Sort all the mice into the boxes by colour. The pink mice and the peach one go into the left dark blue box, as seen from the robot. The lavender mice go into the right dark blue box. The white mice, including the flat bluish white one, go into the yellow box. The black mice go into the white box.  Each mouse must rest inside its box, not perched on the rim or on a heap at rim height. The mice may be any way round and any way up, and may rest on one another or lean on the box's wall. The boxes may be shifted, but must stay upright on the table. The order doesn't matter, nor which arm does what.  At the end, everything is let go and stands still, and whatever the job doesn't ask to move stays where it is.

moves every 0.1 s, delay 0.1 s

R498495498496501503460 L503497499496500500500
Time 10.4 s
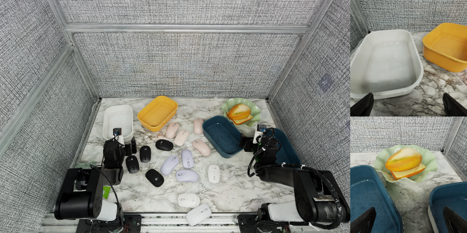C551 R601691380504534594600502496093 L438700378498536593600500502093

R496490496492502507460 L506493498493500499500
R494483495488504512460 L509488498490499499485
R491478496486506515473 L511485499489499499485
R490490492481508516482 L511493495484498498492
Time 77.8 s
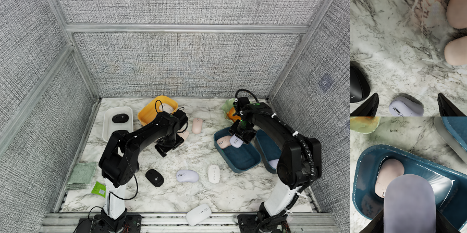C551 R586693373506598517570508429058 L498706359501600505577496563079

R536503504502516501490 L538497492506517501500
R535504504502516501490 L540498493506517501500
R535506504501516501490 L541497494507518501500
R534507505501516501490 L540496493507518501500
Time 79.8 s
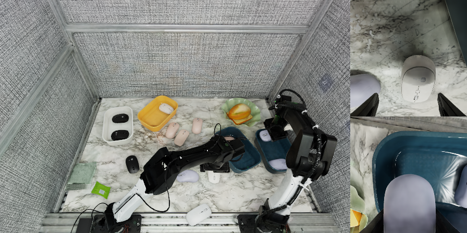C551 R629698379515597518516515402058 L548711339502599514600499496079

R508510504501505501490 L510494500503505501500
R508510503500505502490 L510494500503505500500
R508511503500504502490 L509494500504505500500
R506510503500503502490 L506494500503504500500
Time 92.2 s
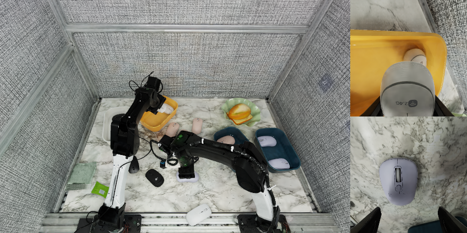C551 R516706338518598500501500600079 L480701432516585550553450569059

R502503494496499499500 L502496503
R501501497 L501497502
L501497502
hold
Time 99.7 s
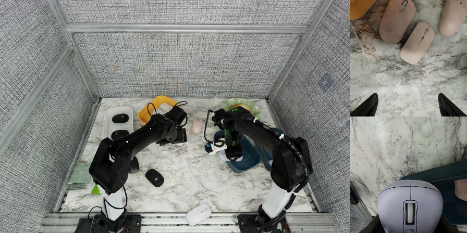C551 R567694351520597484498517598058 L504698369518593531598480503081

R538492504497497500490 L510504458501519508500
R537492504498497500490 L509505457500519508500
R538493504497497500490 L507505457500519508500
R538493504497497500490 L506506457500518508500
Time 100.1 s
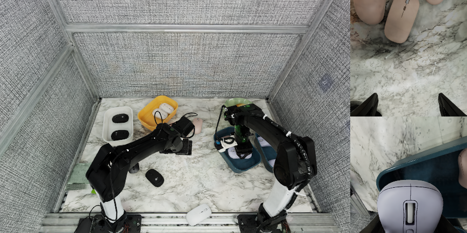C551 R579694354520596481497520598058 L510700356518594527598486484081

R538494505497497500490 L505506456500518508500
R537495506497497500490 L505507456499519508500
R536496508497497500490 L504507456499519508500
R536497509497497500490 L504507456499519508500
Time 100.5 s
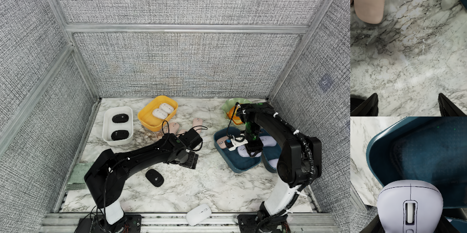C551 R590694356520596479497522597058 L516702343519595523593490465081

R536498510497497500490 L503507455499518508500
R537497509497497500490 L503507456499518508500
R537497510497497500490 L502508456499518508500
R537497509497497500490 L501508457499518507500
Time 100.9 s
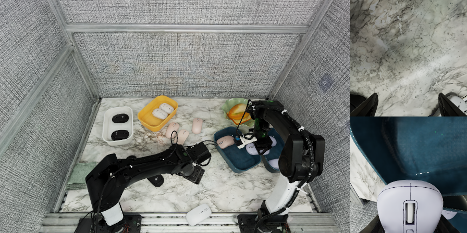C551 R601694359520595477496524597058 L521704329519596519585494447081

R537498509496497500490 L501508457499519507500
R537498508496497500490 L501508458499519507500
R537498507496497500490 L502508457499519507500
R537499505495497500490 L502510457499519507500
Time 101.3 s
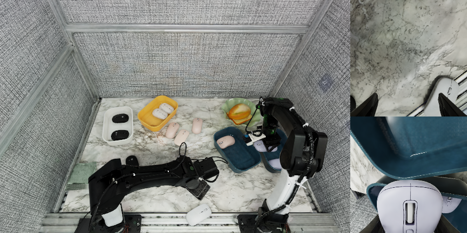C551 R613695363520595476494526596058 L526705315519597515573496432081

R526498501496498500490 L497509470499513507500
R523500500496498500490 L496511474499512507500
R521501499496498500490 L496512475498511508500
R522501502496499500490 L497513475498512508500
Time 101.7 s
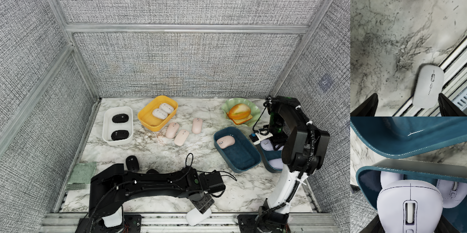C551 R621697366521594474493528596058 L529706305520597512562497422081

R518500500497500500490 L496510480498509507500
R516500499497500500490 L497507483499508505500
R513499498 L498504486499507504500
R513500499 L499505485499507504500
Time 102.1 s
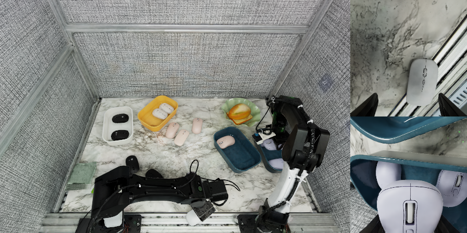C551 R625698367521594473492529595058 L530708299518598510556498417081

R513501498 L499505486499507504500
R512500498 L499505488499506504500
R512500500498500500490 L499504489499506504500
R513499501 L499504489498506504500
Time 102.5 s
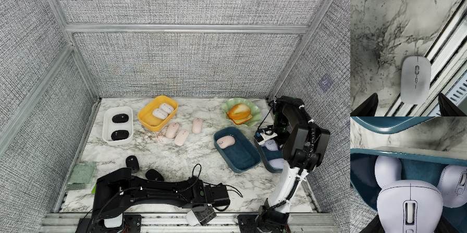C551 R627699367520594471491531595058 L531709296518598509551499414081

R513500501 L498504488498506504500
R510499499 L496505491499505504500
R508498499 L495504493499504504500
R506497499 L495504496499503504500
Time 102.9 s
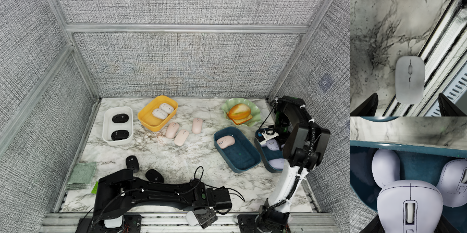C551 R629700367520594471491531594058 L532709294518598508548498412081

R505497499 L495504497499502504500
R505497498 L495504497499502504500
R506497498 L495504497499502504500
R505497498 L495503497499502503500
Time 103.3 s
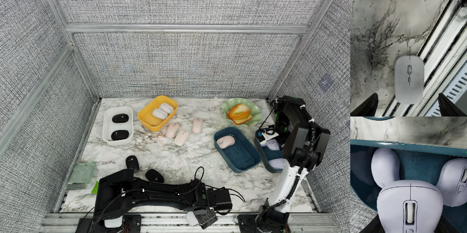C551 R630700368521594471491531595058 L532709293517598508547499412081

R503498497 L495502498
R500499497 L497501498
R499500497 L498501499
R499500498
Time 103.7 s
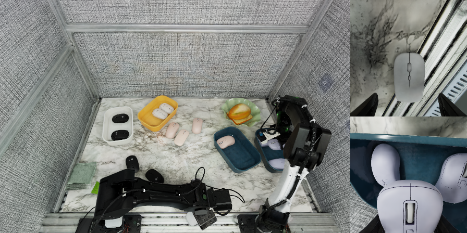C551 R631699368521593471492531595058 L531710293515599507546499411081

hold
hold
hold
hold
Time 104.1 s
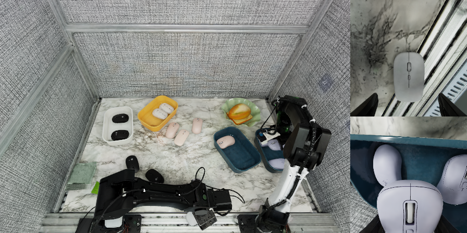C551 R631699367520593470491532594058 L531710292515599506546499411081

R500514499
R499529497
R499537497 L499513499
R500537501 L498525499500501500500
R502533507504501499490 L499536499
R502533507504501499490 L502539499
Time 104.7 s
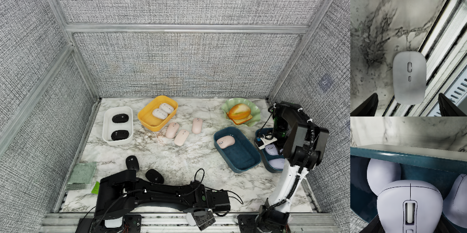C551 R630709365520592468491535593058 L529714292514599506546499411081

R501525505 L506526500
R501516504 L508513500500500496500
R501508504 L509503500501500496500
R500506502 L507501500
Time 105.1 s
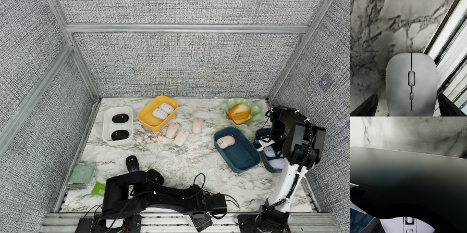C551 R631715366520593469491533594058 L529722292513599506545500411081

R500505501 L504502500
R500503501 L503502501
L502502501
hold
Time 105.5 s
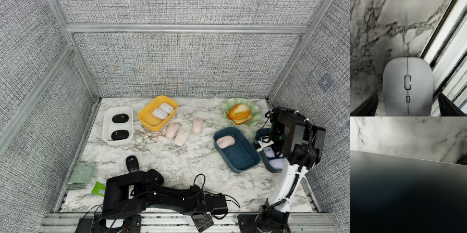C551 R631716366520593470491532594058 L530722292515599506545499411081

R500498499500500500514 L500501501500500500460
R500498499500500500511 L499500501500500500460
R500491499500500500509 L499494501500500500474
R500484499 L499487501500500500482
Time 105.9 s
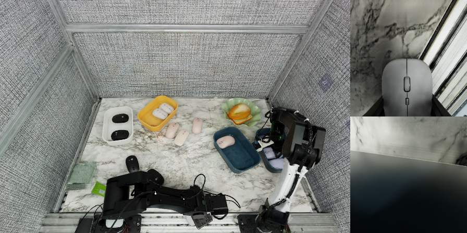C551 R631716367520593470491532594069 L530722292515599506545499411055

R500468499 L499472501500500500482
R500452499 L499458501500500500482
R500439500500500499511 L501444501
R499433496500500500511 L501436501
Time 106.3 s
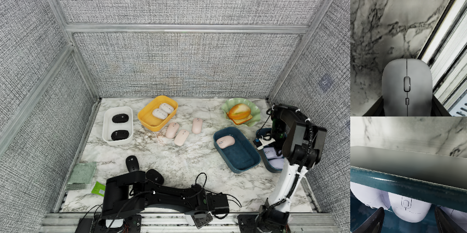C551 R631711368520593471491532594071 L530718292513599506545500411055

R498449492499500500506 L498452501
R496467488 L494471500
R496482487496500501500 L491486500
R497487491 L493490501
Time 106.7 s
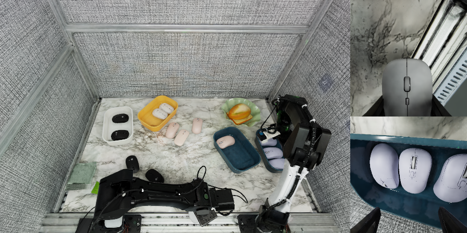C551 R631699368521594471492531595080 L532706292515599506545499411055

R499488495 L497489501
R499488497 L499488501
R500490498 L500488501
R500492498 L502489501
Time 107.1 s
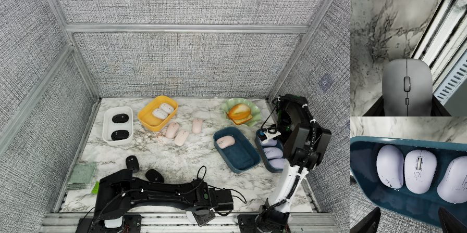C551 R631697367520593469492533594080 L530706292513599506545500411055

R500494499 L503492500
R500496500 L502497500
R500498501
hold
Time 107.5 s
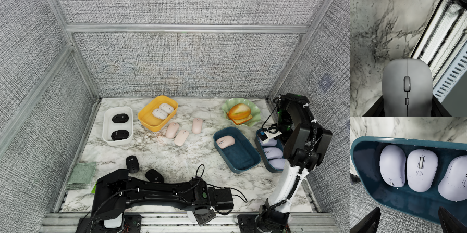C551 R631696366520593469492533594080 L530703292515599506545499411055

hold
hold
R492499503503504499500 L496501509500496500490
R483496504505508498500 L492500518500491500490
R472494507508514497500 L486499530500486500490
